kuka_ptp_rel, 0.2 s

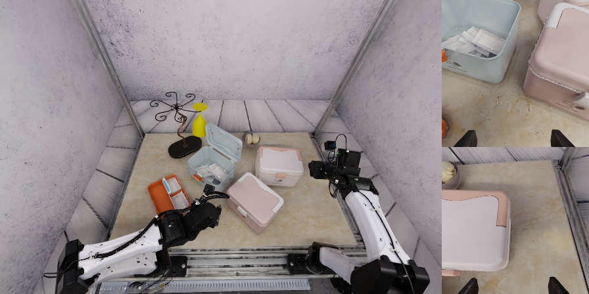R joints -10 62 57 -35 -5 -4, 329 -352 245, 76 -5 -65, -7 -100 0, 61. L joints -66 51 37 -32 -30 -32, 187 102 181, 71 -34 -62, -39 -92 6, 61. Camera -121 75 900, 65 -2 -76, -2 -100 1

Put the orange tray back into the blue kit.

R: GRIP(62.0)
L: PTP_REL {A1 4.71, A2 -0.74, A3 -1.15, A4 -0.33, A5 0.20, A6 -1.09}
L: GRIP(60.5)
